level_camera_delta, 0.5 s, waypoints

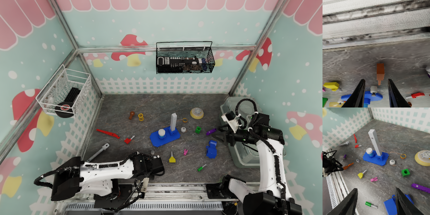R 282 619 340, -73 52 45, 64 26 73, 59. L -79 834 207, 4 97 23, -99 1 13, 34. Camera 883, 0 78 63, 100 0 0

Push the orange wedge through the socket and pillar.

R500500500500500500501 L494523500497499503499
